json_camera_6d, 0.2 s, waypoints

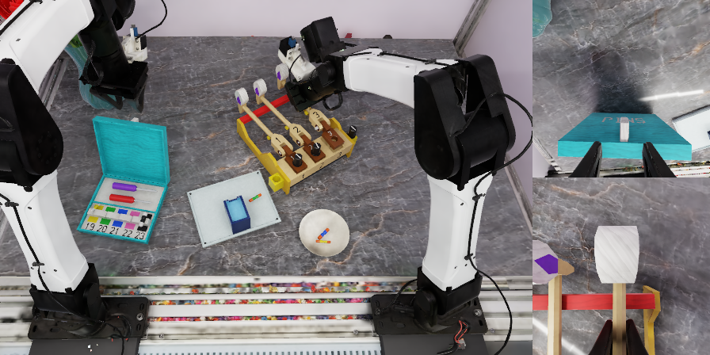R 70 -188 850, -32 2 95, 83 -47 29, 10. L -273 -145 721, -2 52 86, 98 17 -8, 35. Camera 709, 1 -51 -86
{"right": {"position": [0.070, -0.188, 0.850], "rotation": [-0.453, -0.882, -0.131, 0.833, -0.471, 0.290], "gripper": 0.010}, "left": {"position": [-0.273, -0.145, 0.721], "rotation": [0.182, -0.840, 0.512, 0.983, 0.167, -0.076], "gripper": 0.035}}

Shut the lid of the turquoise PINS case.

{"right": {"position": [0.068, -0.188, 0.853], "rotation": [-0.455, -0.878, -0.150, 0.828, -0.479, 0.291], "gripper": 0.000}, "left": {"position": [-0.272, -0.136, 0.730], "rotation": [0.181, -0.823, 0.538, 0.983, 0.164, -0.080], "gripper": 0.036}}
